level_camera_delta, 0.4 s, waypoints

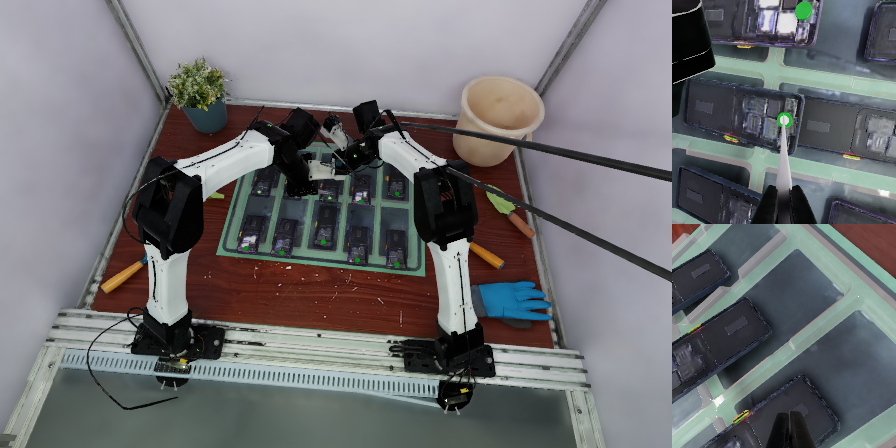R 6 807 628, -57 78 24, 66 26 71, 0. L -44 777 528, 34 93 12, 6 11 -99, 8. Camera 872, 2 88 48, 100 -2 0

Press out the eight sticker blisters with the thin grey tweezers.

R505515498496499499500 L498503502500498502492
